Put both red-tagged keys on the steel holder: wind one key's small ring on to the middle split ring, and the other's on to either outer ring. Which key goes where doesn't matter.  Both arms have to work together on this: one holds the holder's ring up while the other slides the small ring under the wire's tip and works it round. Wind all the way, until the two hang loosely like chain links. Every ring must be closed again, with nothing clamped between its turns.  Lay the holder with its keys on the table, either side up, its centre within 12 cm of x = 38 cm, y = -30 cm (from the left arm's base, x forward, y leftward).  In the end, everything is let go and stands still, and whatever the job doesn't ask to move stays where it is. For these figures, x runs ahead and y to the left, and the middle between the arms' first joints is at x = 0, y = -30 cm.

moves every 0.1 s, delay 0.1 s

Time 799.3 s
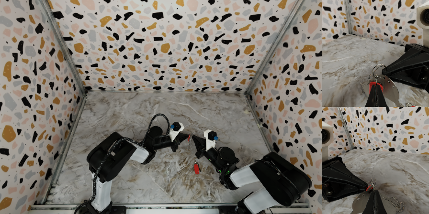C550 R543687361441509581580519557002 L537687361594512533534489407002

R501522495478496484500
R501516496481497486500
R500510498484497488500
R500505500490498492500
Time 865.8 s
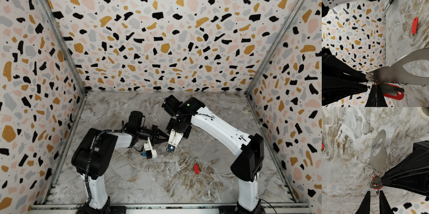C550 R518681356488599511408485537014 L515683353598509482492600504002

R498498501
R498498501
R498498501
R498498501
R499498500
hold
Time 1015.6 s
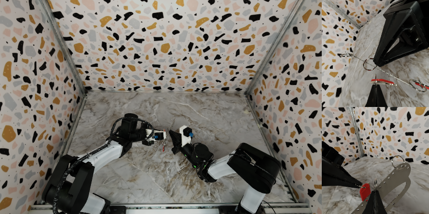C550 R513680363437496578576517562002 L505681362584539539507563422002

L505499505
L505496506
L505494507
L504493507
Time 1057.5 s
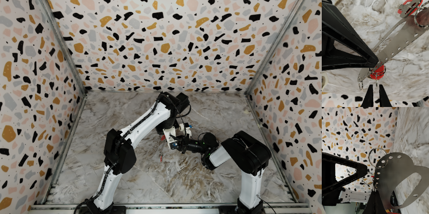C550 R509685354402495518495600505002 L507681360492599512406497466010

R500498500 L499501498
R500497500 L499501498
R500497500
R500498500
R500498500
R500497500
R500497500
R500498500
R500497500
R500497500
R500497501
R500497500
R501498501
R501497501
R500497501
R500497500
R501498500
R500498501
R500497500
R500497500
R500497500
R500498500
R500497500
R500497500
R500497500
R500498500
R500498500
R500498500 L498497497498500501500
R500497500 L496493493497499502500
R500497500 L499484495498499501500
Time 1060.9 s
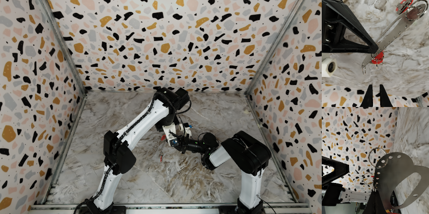C550 R509685354402495518495600505002 L507674360496599515406501465014

R500497500 L511504504502494482500
R500497500 L509496504505493473500
R500498500 L509486507508491466500
R500497500 L509484507510491461500
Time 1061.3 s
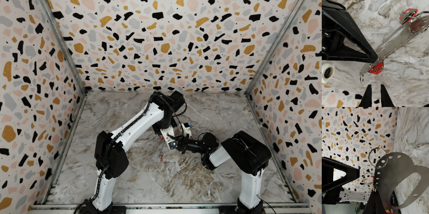C550 R509685354402495518495600505002 L505677358509598515410515460014

R500497500 L511485508510492459500
R500497500 L513489507510495458500
R500498500 L514488509511496458500
R500497500 L515487509513498458500
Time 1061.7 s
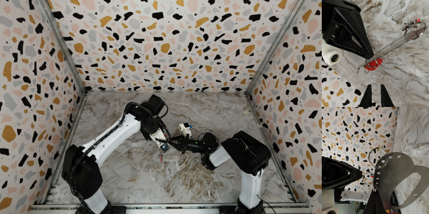C550 R509685354402495518495600505002 L500678355539589524424545453014

R500497500 L515484509514500458500
R500497500 L516481510516503459500
R500498500 L515479510518504460500
R500497500 L515477510520506461500
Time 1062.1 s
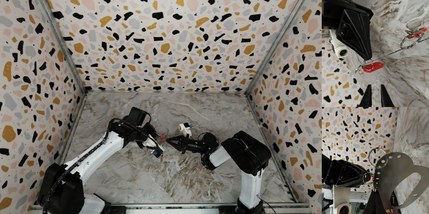C550 R509685354402495518495600505002 L499681353564570533445571456014

R500498500 L514476508521508463500
R500497500 L514473509523510464500
R500498500 L513471508524511466500
R501498500 L513470505526513468500
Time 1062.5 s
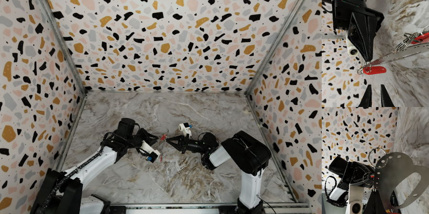C550 R509685354402494518495600505002 L499683353581544538467589467014

R501498500 L512472504527514471500
R501498500 L511477502526515474500
R501498499 L509479500526515477500
R501498500 L508481499525515480500
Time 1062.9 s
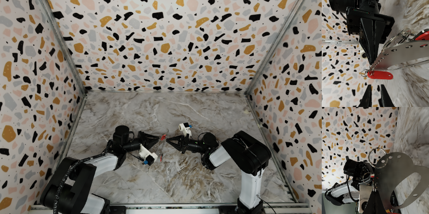C550 R509685354402494518495600505002 L501685354592519535486598484014

R501498500 L507483498523514483500
R500498499 L505486498520512487500
R500498499 L504489497516510490500
R500498499 L503491499512507493500
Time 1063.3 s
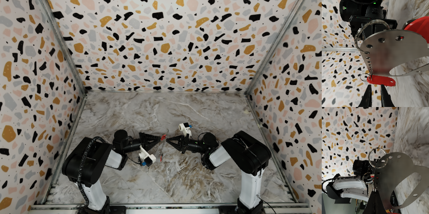C550 R509685354402494518495600505002 L502686355596504527497600498014

R501498500 L502494501508505495500
R501498499 L501493503506503497500
R500498499 L501493504505502497500
R500498499 L501494504504502498500
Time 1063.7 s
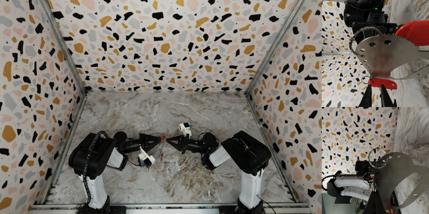C550 R509685354402494518495600505002 L503686354597500524499600502014

R500498499 L501495504503501498500
R500498500 L501496504
R500497499 L500497504
R501497499 L500497504
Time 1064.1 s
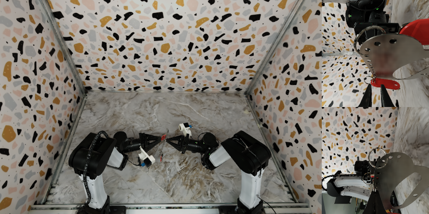C550 R509685354402495518495600505002 L503685354597499524500600504014

R501497499 L500499502
R500497500
R500497499
R500497499
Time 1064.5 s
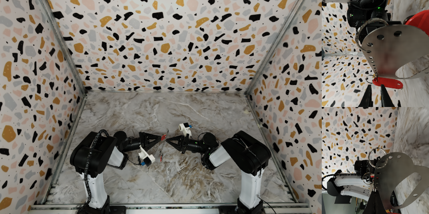C550 R509685354402495518495600505002 L503684355597497523501600505014

R501497500
R501497500
R500497499
R500497499
R500497499
R501497500
R500497499
R500497499
R500497499
R501497500
R501497500
R500497500
R500497499
R500497499
R500497500 L503500501
R500497500 L506501502
R500497500 L507500502
R500497500 L509500502
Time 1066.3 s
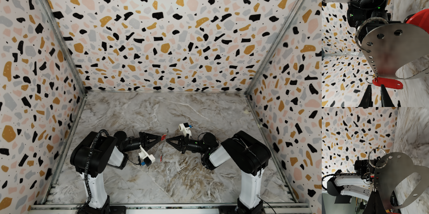C550 R509685354402495518495600505002 L504684355597498523501600504014

R500497500 L508500501
R500497500 L506499502
R500497500 L504500502
R500497500 L503499502
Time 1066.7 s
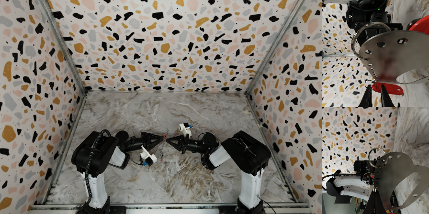C550 R509685354402495518495600505002 L505685355597498523501600504014

R501497500 L502499502
R500497500 L502499502
R500497500 L502499502
R500497499 L502499502
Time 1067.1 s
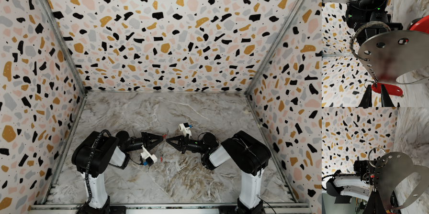C550 R509685354402495518495600505002 L506685355597498523501600504014

R500497500
R500497500
R501497500
R501497500
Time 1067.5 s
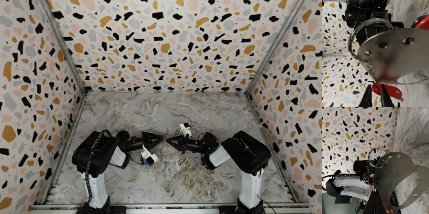C550 R509685354402495518495600505002 L506684355597498523501600504014

R500497500
R500497499
R500497499
R500497500
R500497500
R500497500
R500497500
R500497500
R500497500
R500497500
R501497500
R500497500
R500497500
R500497499
R501497500
R500497500 L500500499500500500496
R500497499 L501500498
